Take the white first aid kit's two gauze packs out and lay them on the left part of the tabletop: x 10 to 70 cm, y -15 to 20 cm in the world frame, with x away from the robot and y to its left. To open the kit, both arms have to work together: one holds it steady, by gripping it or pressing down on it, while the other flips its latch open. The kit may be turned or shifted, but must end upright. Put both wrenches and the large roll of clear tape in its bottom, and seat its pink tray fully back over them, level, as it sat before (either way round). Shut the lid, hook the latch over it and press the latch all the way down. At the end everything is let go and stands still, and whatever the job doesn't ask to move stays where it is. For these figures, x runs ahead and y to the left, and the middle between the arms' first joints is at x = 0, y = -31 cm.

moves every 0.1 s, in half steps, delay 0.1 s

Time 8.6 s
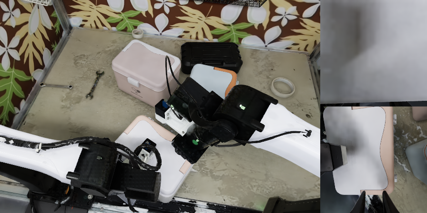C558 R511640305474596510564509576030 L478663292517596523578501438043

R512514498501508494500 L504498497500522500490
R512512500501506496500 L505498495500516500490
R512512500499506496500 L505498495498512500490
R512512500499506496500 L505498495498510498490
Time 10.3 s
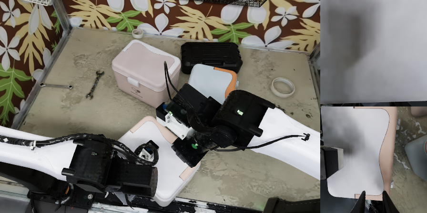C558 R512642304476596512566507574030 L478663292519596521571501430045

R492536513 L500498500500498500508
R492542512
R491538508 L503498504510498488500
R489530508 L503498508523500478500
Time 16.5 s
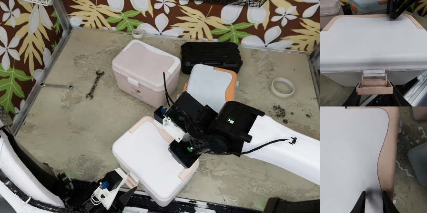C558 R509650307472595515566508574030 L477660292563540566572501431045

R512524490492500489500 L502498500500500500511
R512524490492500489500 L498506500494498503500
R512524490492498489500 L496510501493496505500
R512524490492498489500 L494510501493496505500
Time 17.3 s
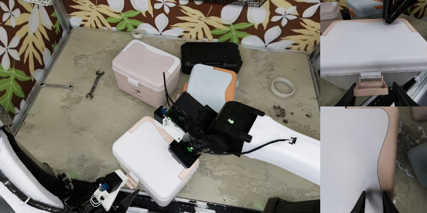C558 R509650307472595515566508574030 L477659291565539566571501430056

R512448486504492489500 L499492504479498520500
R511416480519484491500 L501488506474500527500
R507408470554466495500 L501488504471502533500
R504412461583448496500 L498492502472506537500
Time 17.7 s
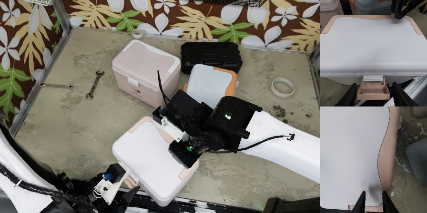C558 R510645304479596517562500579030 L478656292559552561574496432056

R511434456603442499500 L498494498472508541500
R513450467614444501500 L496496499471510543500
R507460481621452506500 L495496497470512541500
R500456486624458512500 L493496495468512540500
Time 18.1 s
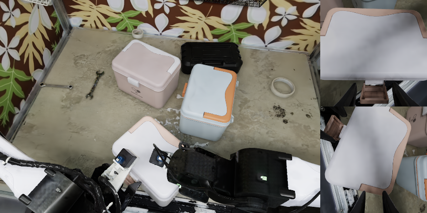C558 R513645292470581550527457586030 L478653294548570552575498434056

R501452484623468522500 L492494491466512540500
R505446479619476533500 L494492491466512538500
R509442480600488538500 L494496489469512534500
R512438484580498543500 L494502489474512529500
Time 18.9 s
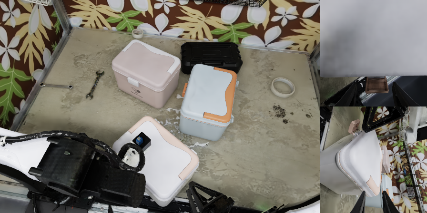C558 R516645284446522581515408535030 L477651294530590533572501430056

R500462502503506518500 L503502495
R500466500501504516500 L506502497
R500470500500504512500 L506502499
R498478498499502508500 L504502499
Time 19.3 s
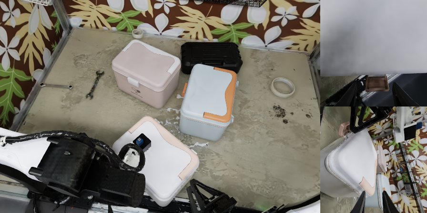C558 R516643284446518582520408533030 L477651294529590532571501430056

R498484498499502506500
R498490498
R498496498
hold
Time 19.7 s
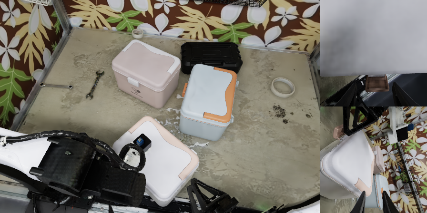C558 R516640284447516583523408533030 L477651294529590531571502430056

hold
hold
hold
hold
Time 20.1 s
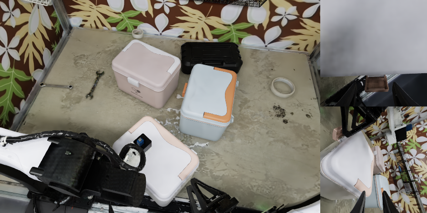C558 R516640284447516583524409533030 L477651293530590531571501430056

hold
hold
hold
L497514507495498505490
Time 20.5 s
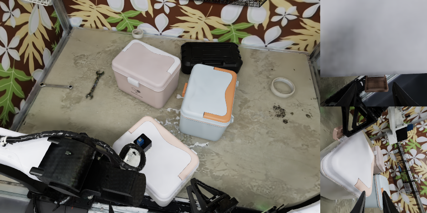C558 R516640284447517583523409533030 L477651293530590531571501430056

L494528513491496510490
L492536512490498512495
L492538503488502514500
L495524495491506508500
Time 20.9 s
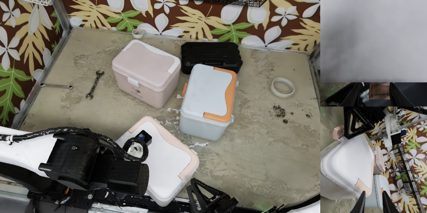C558 R516640284447517583523409533030 L476655296524593529574502432047

L497514492495506505500
L489508486
L482508477
L475508474
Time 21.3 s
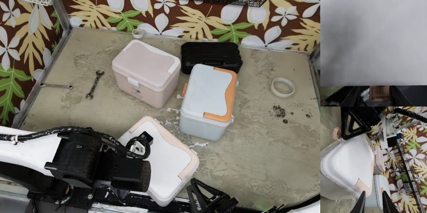C558 R516640284447517583523409533030 L476656295523593527572502431047

L471506472
L485500482
L496500490
L511502506502494500500
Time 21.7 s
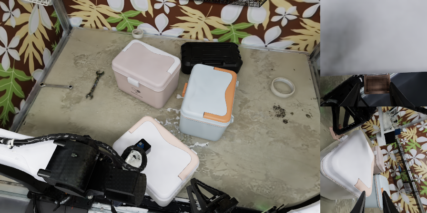C558 R516640284447517583523409533030 L475657291524594525571500430047

L525502516504496497500
L527500516
L526500512
L519496505
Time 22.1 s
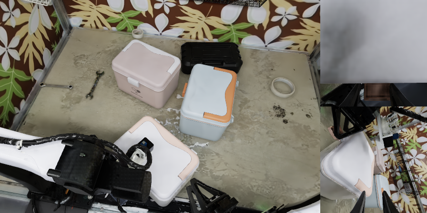C558 R516641284447517583523409533030 L477658293523594526573502431047

L512494502
L509494503
L507494503
L505494503
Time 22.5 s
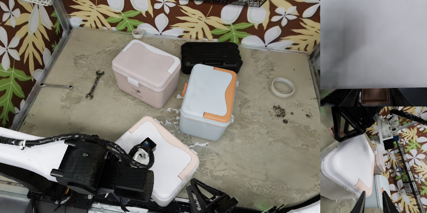C558 R516641284447517583523409533030 L478659293524594526572501431047

L505494503
L505494503
L505494503
L503494504
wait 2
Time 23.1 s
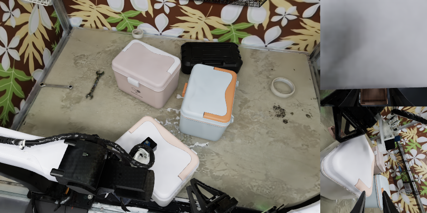C558 R516641284447517583523409533030 L479658293524593527572501431047

hold
hold
L500500500500500500477
L500500500500500500477
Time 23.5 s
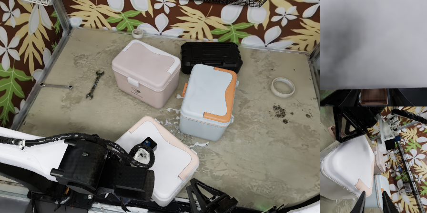C558 R516641284447517583523409533030 L479658293524593527572501431037

L500500500500500500487
L500500500500500500493
L500500500500500500494
L500500500500500500494
L500500500500500500504
L500500500500500500490
hold
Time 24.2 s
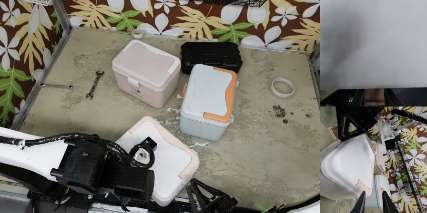C558 R516641284447517583523409533030 L478658293524593527572501431030

L500500500500500500504
R500500500500500500534 L500494500
R502500502500500500534 L500488500
R502500502500500500518 L502472500498500502500
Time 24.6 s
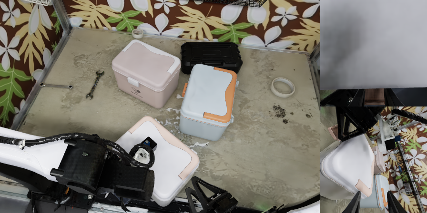C558 R516641284447517583523409533063 L478658293524593527572501431030

L502454502
L507436507496500503500
L511422514498500502490
L517418519498502502490
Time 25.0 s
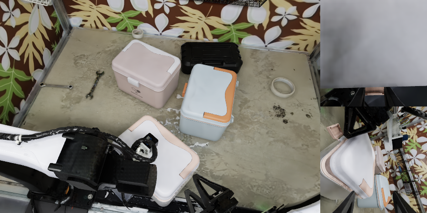C558 R516640284447517583523409533063 L479650294521595524573501431031

R502502502 L520420523498502502504
R490504516497508494500 L518434523
R480506528494516491500 L516448522
R468506540489522494500 L506470511502504500490
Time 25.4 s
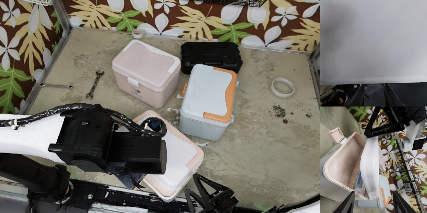C558 R516640287450518585523409533063 L482639297520596522573501432031

R458506539483522497500 L501484506
R463508533478512500500 L501492504502504500504
R465506524476504502500 L501494504
R475504508481498505500 L501494504
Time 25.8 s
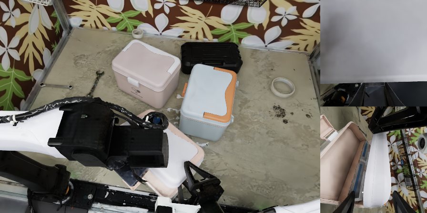C558 R511642293461527588522410538063 L483638297519596521573501431030

R480506499488496502500 L501494504
R485504494494496501500 L500494502
R487500496 L500496502
R489498498
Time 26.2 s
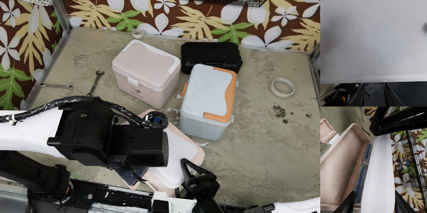C558 R510643293460531586521412542063 L483638297520596521572501430030

R491496497
R494496499
R496496499
hold
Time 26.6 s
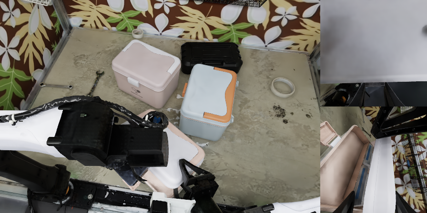C558 R509642293459531586522412542063 L483638297520596521572501430030

hold
L500498502502500500516
L500498502502500500516
L500502498498500500511
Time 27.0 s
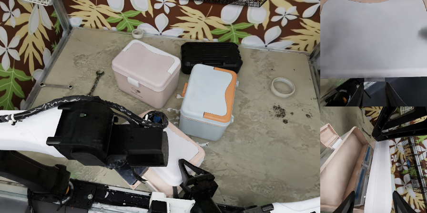C558 R508642293459531586522412543063 L483636299521595525572502431045

L497508492
L496508490494500503500
L496508490494500503500
L484508478494500503500
L474508468494500503500
R505492507489500508500 L462506468496516501500
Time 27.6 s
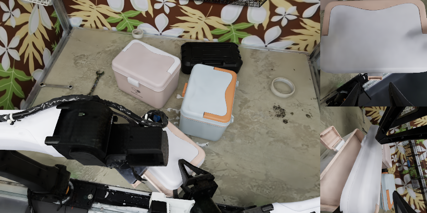C558 R508643293459532586522412543063 L483636297521595525571502430045

R508484513478498514500 L457504473496530499500
R516474522464498528500 L456502489498554498500
R522466525456498538500 L461500496501578496500
R531470527449500545500 L465502500504592497500
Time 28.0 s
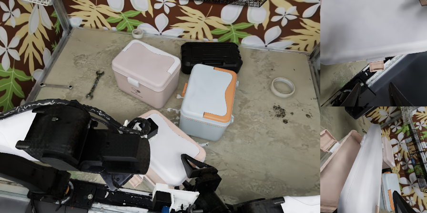C558 R511638297456537582533422553063 L476636295528594519555500417045

R535476527445502548500 L474500500503600495500
R536486524443502550500 L495504505502596498500
R536492522441502550500 L512510512498592500500
R534502519444502552500 L530516521496590501500
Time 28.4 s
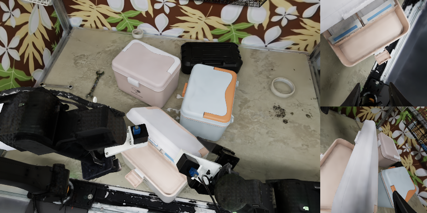C558 R519633305451543576557450565063 L472635300534594509520502402045

R529506517444502554500 L541518526492590501500
R523512514447502558500 L548518533490596500500
R517520515447502558500 L555510536489598496500
R511532514447500559500 L556506541488604492500
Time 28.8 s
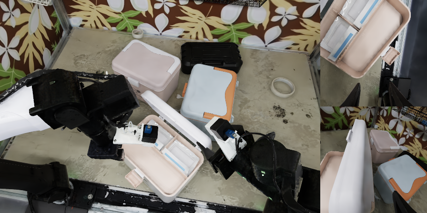C558 R528631312447544572576486564063 L477640308526596493483497401045

R505536515447500561500 L554504542488606490500
R501538516446500566500 L544504535488596492500
R497532517447500570500 L535506525489582494500
R497534517447498570500 L517500503489556494500
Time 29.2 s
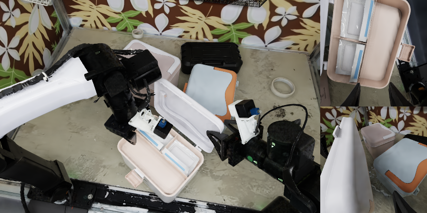C558 R535636319444545569582524552063 L485642318520596480443495418045

R494540515446494568500 L506496489489534494500
R488536504457486558500 L499494484489518496500
R485528494468476550500 L501494484489510496500
R487512480486470539500 L504494485489506496500
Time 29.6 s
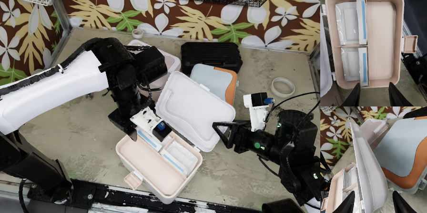C558 R538643324435544561573557537063 L486642318518596477432495427045

R493504471499468533500 L504494487489502496500
R509496456505480532500 L504496489489500498500
R519494446507488531500 L503498493492500499500
R529488440511498531500 L503502495
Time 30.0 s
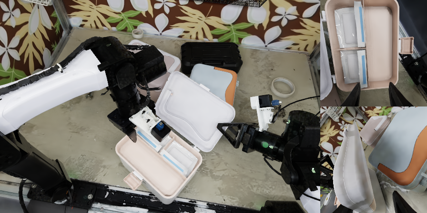C558 R543643322428535560563568538063 L486642316519594473431494428045

R530490438509504531500
R512504449502498524500
R492516463493490517500
R477518473490484514500
